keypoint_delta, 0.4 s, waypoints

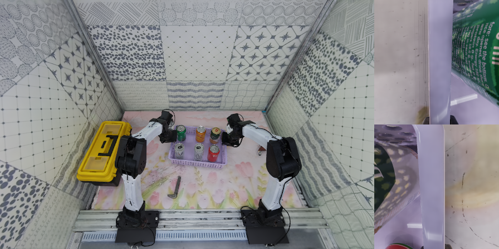R 233 823 509, -24 95 18, 96 26 -11, 10. L -86 822 532, 28 94 21, 96 -27 -11, 10. Camera 888, 0 78 63, 100 0 0

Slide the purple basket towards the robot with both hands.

R497479431501498508481494511 L502478426496497514516492512
